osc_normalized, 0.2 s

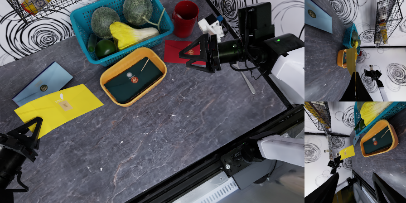R 337 -214 243, 46 79 -40, -11 -39 -91, 76. L 370 227 236, 66 -68 -30, 12 -31 95, 3. Camera 138 11 743, 26 -14 -96, -48 -88 0

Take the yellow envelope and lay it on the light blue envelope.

[0.104, -0.124, -0.059, -0.284, 0.045, -0.118, -0.64, 0.303, 0.116, -0.035, 0.079, 0.019, 0.056, 1.00]
